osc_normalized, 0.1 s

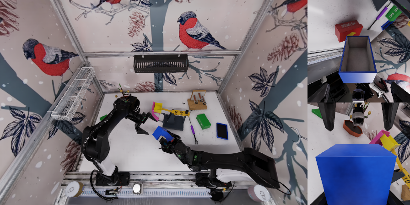R 209 -19 156, 79 53 -31, 60 -59 54, 70. L 251 67 210, -25 -79 -56, 61 -58 54, 89. Camera -121 34 899, 64 2 -77, 1 -100 -2

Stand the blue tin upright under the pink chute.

[0.000, 0.000, 0.000, 0.000, 0.000, 0.000, -0.31, -0.026, -0.030, -0.026, 0.003, 0.006, -0.014, -0.99]
